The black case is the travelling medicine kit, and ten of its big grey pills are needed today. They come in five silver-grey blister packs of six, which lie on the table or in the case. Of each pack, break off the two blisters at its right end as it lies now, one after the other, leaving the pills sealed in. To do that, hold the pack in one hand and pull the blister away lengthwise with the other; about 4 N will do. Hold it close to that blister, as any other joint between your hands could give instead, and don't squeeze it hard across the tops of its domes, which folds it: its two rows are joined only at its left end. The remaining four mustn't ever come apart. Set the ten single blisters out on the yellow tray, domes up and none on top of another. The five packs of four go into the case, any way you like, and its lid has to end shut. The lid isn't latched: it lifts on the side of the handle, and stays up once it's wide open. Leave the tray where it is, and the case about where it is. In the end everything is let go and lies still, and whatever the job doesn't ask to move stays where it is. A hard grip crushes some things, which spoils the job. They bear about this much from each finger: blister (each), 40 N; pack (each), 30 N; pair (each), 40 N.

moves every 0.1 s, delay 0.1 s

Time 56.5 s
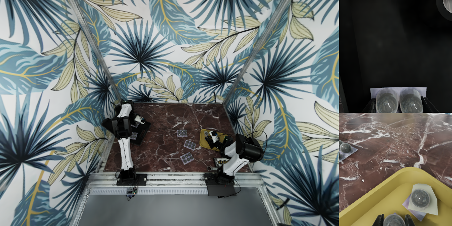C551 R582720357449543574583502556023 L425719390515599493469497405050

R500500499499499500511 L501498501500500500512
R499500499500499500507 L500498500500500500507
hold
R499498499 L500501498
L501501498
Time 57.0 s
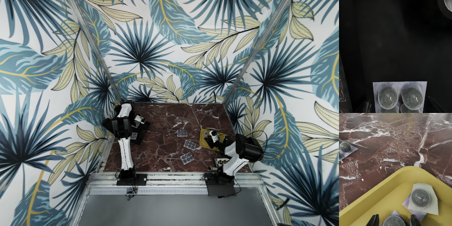C551 R582720357448543574582502556034 L424718390515599493469498405061

R499487499 L501491499
R499476499 L500481499
R499467499 L499473498
R499467499 L499471495500499499500
R498483497495500502500 L497477479498496497500
R498498495493500503500 L494479466498492496500
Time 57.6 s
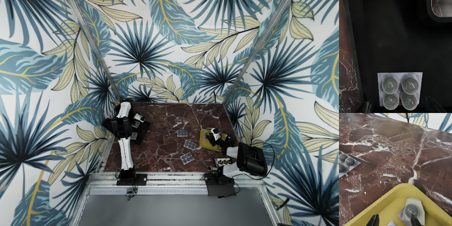C551 R583707359450540577583496556034 L425712389516598492469497405061

R497507494493500503500 L489481457499489495500
R498506496495500502500 L485482460503487496500
R499503499497500502500 L486486468505487496500
L491492482505491498500
L494495488505492498500
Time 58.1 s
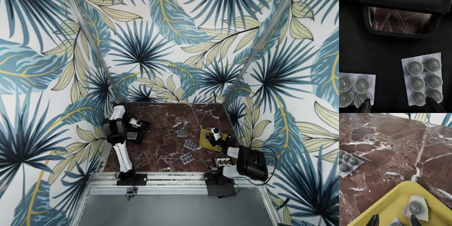C551 R582709357449543574583501556034 L421708371523597489482493402061

L495496490505493498500
L495496486504493498500
L493493488504493499500
L494492491504494499500
L495493493504495499500
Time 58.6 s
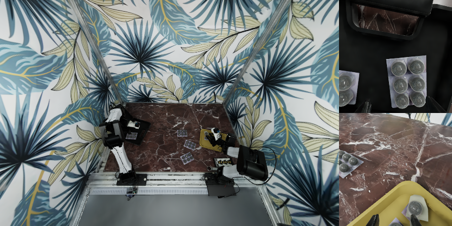C551 R582709357449543574583502556034 L419708365526596492488495401061

L496495493503496499500
L496495493503496500500
L497495493503496500500
L497495494503496500500
L497494497503497500500
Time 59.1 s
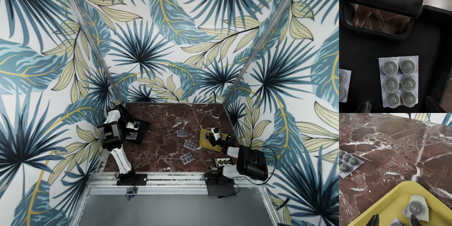C551 R582709357448543574583502556034 L419708362528596492491495401061

L497495499503497500500
L498495500503498500500
L498495500503498501500
L498495500503498501500
L498495500503498501500
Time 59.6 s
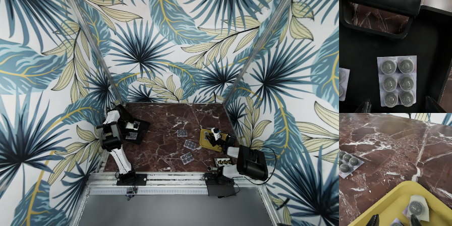C551 R582709357448543574583502556034 L418708361529596493492495400061

L498496501503498501500
L499498501
hold
hold
hold
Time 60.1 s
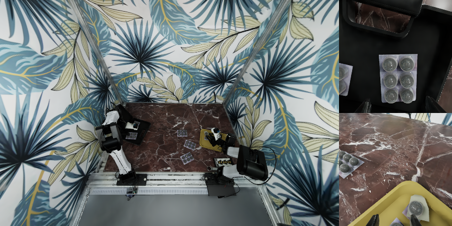C551 R582709357448543574583502556034 L418707362528596496494498400061

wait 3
L500503499
L499506499
L499508499
L498509499
L498508500
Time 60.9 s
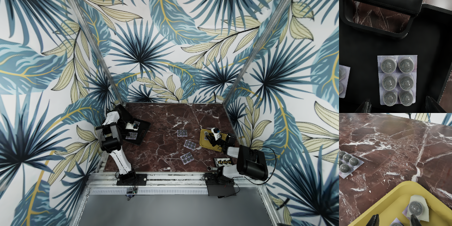C551 R582709357448543574583502556034 L418708361528596496494498400061

L498509500
L498509500
L498511500
L498512499500500500500
L498510500
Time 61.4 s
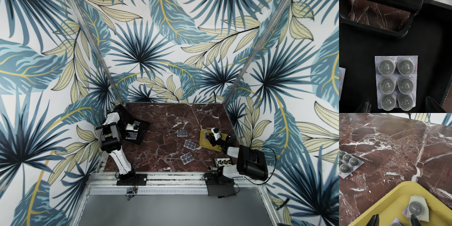C551 R582709357448543574583502556034 L418711360528596497495498400061

L498510500
L498510501
L499512501
L499513500
L499515500
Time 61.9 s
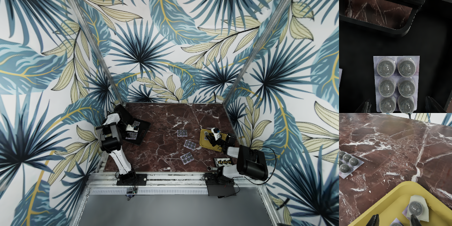C551 R582709357448543574583502556034 L418713360527596498495499400061

L499515500
L499516500
L499517500
L500518499497500499500
L500519498497500499500
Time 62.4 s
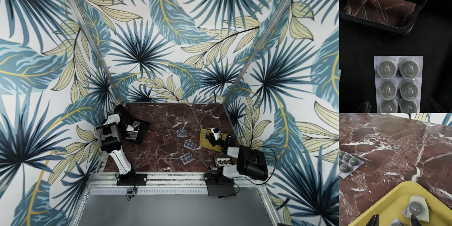C551 R582709357448543574583502556034 L417715361527596499495501400061

L500520498497500499500
L500519498497500499500
L500516498497500499500
L500514498497500499500
L500512498497500499500
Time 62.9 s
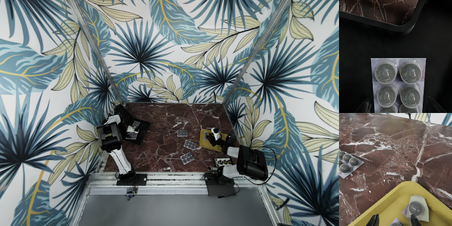C551 R582709357448543574583502556034 L417718361527596499495501400061

L500511498497500499500
L500511497496500499500
L500511497496500499500
L500510498497500499500
L499505499
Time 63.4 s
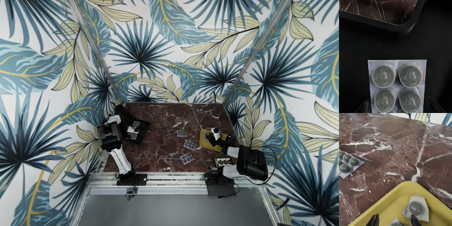C551 R582709357448543574583502556034 L418720360528596497495498400061

hold
hold
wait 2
L500499501500501500495
L500499501500501500495
L500499501500500500494
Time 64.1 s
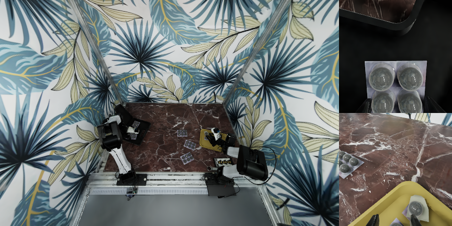C551 R582709357448543574583502556034 L417721360528596496496497400057

L500499501500500500494
L500499501500500500494
L500499501500500500494
L500499501500500500494
L500499500500500500494
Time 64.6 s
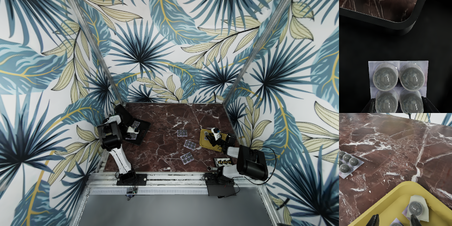C551 R582709357448543574583502556034 L417721360528596497496498400050

L500499499500500500495
L501500499500500500495
L500500499500500500507
hold
L500489499
